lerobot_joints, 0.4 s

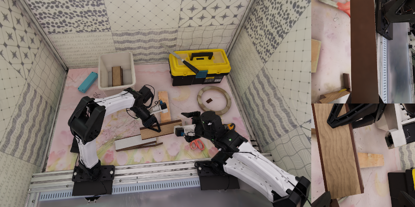R joints 39 33 26 -28 -4 -62, 187 -140 167, 58 57 -58, 72 -4 69, 87. L joints -40 109 74 -53 52 26, 182 -17 114, -50 -63 -60, -70 -12 70, 22. Camera -158 9 920, 52 -2 -85, -4 -100 0
{"right_j1.pos": 39.2, "right_j2.pos": 33.4, "right_j3.pos": 26.2, "right_j4.pos": -27.8, "right_j5.pos": -4.4, "right_j6.pos": -62.0, "right_grip.pos": 94, "left_j1.pos": -39.9, "left_j2.pos": 109.5, "left_j3.pos": 74.0, "left_j4.pos": -52.5, "left_j5.pos": 51.5, "left_j6.pos": 26.0, "left_grip.pos": 24}

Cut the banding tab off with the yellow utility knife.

{"right_j1.pos": 9.5, "right_j2.pos": 34.5, "right_j3.pos": 29.1, "right_j4.pos": -40.3, "right_j5.pos": -27.1, "right_j6.pos": -72.9, "right_grip.pos": 95, "left_j1.pos": -39.0, "left_j2.pos": 110.6, "left_j3.pos": 76.4, "left_j4.pos": -53.8, "left_j5.pos": 50.1, "left_j6.pos": 27.4, "left_grip.pos": 0}
